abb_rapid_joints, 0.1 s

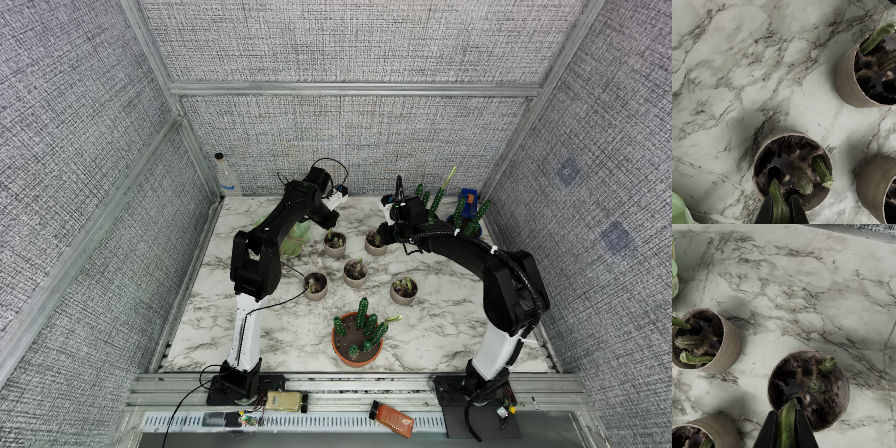R joints 23 105 76 -17 -9 4, 448 -86 138, 57 40 -72, 43 -89 -16, 11. L joints -21 128 119 -58 14 20, 481 82 139, 27 -37 -89, -70 -71 8, 11. Camera -134 70 876, 64 0 -77, 0 -100 1
T_ROB_R: MoveAbsJ [23.5,105.1,75.9,-16.9,-8.8,4.5], vmax, fine, tool0;
T_ROB_R: g_MoveTo 10.7;
T_ROB_L: MoveAbsJ [-20.8,128.1,119.4,-57.5,13.8,20.4], vmax, fine, tool0;
T_ROB_L: g_MoveTo 10.8;

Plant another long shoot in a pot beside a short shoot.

T_ROB_R: MoveAbsJ [23.5,105.2,74.2,-14.1,-8.8,4.5], vmax, fine, tool0;
T_ROB_R: g_MoveTo 6.2;
T_ROB_L: MoveAbsJ [-20.8,127.8,117.0,-55.2,14.0,20.3], vmax, fine, tool0;
T_ROB_L: g_MoveTo 8.1;
